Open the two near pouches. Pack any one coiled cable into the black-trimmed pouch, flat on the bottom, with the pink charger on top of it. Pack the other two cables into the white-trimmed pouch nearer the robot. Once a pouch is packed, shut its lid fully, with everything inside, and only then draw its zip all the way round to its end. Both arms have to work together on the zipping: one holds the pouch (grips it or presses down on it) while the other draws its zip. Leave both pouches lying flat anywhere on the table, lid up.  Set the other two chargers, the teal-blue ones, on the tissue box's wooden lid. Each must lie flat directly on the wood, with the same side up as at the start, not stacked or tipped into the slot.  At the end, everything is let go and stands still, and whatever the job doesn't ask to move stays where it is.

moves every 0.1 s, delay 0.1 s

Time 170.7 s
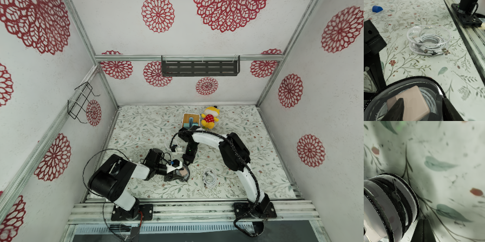C550 R510717343479591464533541585000 L503707327591542497498496400044

R510482506505509508500 L472494513502491509500
R512485503504508507500 L466497512502489511500
R515483503505509507500 L464507510501489514500
R516482504506510507500 L463516508500490515500
R521482502506511507500 L474526507500493512500
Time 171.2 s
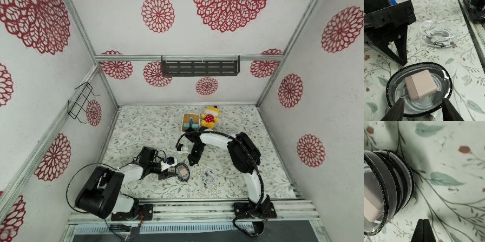C550 R517715343474592470539539584000 L492706330586550508511497401044

R522481503506512507500 L488531505501496508500
R521482503506512507500 L507525503502501505500
R521483503506512507500 L517516505503502504500
R512486503505508506500 L524502510506510501500
R504489505504506506500 L524497514506516500500
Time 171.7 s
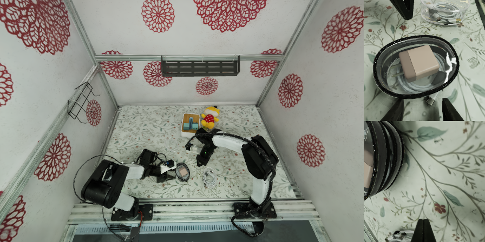C550 R528711341469592477548536580000 L493715328582557504509494401044

R497491506503503506500 L524496515506520499500
R497493503502503505500 L524497505505525499500
R498492502501503504500 L523499494502528499500
R499492502501503504500 L522501489500529499500
R499492501501502504500 L509488488499516495500
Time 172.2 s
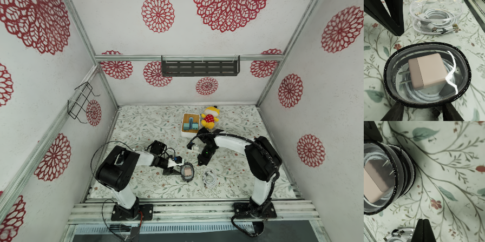C550 R528711342468592479548535581000 L503714335580558484482499402044

R499492501501502504500 L496477488498503491500
R499492501501502504500 L491478488497497491500
R499492501501502504500 L496477494498491490500
R499492501501502504500 L504480498498487490500
R499492501501502504500 L511486498498483490500
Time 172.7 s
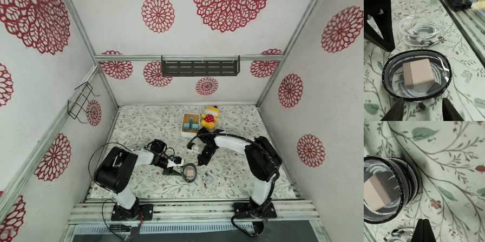C550 R528711342468592479548535581000 L501708330585551484483498401044

R499492501501502504500 L518488503500483491500
R499492501501502504500 L522489508502484492500
R498492501501502504500 L517490515504487494500
R498493501500502504500 L514489517505487495500
R497496500499501503500 L512490516505487495500
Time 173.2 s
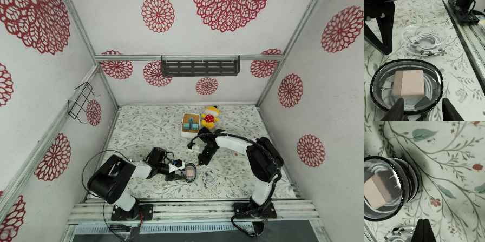C550 R528709343466592481548534581000 L506707327589545496498495400044

R498499499 L512492511505488496500
R498499499 L512493510505488496500
R498499499 L512492512505488495500
R498499499 L511492512505489496500
R498499499 L507493512505491497500
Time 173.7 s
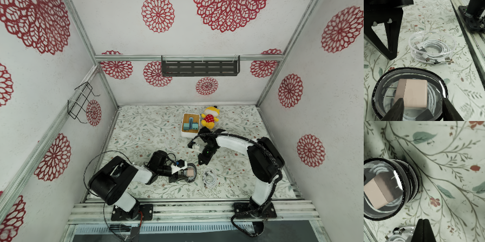C550 R528709343466592481549534580000 L510707327590542505507496400044

R498499499 L504494512504493497500
R498499499 L502496510504495498500
L501497508503496499500
L501498507503496499500
L501498507503497499500
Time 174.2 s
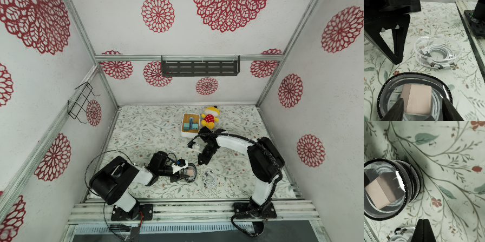C550 R527709342465591480548536580000 L511706328591541508511496401044

L501498506503497499500
L501498506503497499500
L501498506503497499500
L501498506503498499500
L501498505503498499500
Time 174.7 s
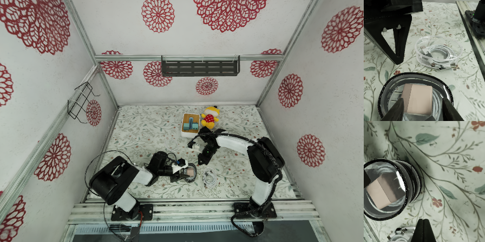C550 R527709342464591480548536580000 L511706328591541509511496401044

L501498505503498499500
L501499505503498499500
L501498505503498499500
L501498505503498499500
L501498505503498499500
L501499505503498499500
L501499505503498499500
L501499505503498500500
L501499504503498500500
L501499504502498500500
L501499504
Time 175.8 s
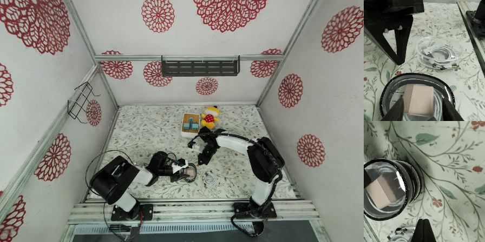C550 R527709342464591480548536580000 L511706329591541510512497401044

L501499504
L501499503
L501499503
R499502502500506500500 L502501508502503499500
R498503504500512500500 L504504513502507499500
R498503503501511500500 L506506514502509499500
R500502501501508500500 L505505514503508499500
R500499501502504500500 L500508504502506501500
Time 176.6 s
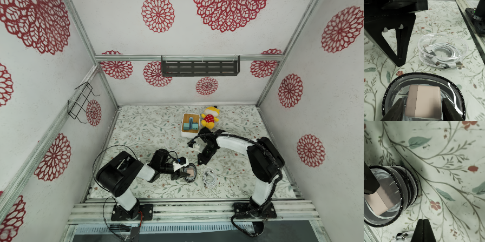C550 R527710343463591482556537574000 L512708332591541504506496400044

R501497502502502500500 L495513497499503503500
R501497501 L491518494496500506500
R502497501 L489523491493499508500
R501497501 L486529489490498510500
R502497501 L483534486488497512500
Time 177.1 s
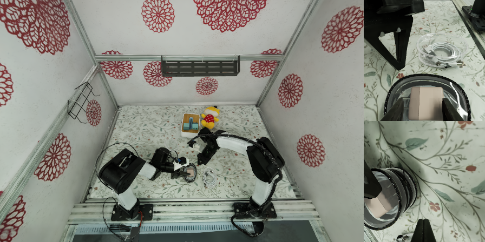C550 R527710343463591483557537573000 L512709332591541502503500400044

R501497501 L484533487488497511500
R501497501 L482537485486496513500
R501497500 L480541483485495514500
R501497501 L478544482484495515500
R501497501 L478544482484495515500
R501497501 L477546480483495516500
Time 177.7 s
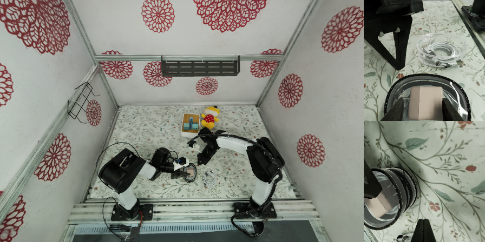C550 R527710343463591483557537573000 L512709332592540502502500400044

R501497501 L476548479482495518500
R501497501 L475551478481494519500
R502497501 L474553476480494520500
R501497501 L473555476479494520500
R501497501 L473554476480494520500
R501497500 L473554476480494520500
R501497501 L473554477480494520500
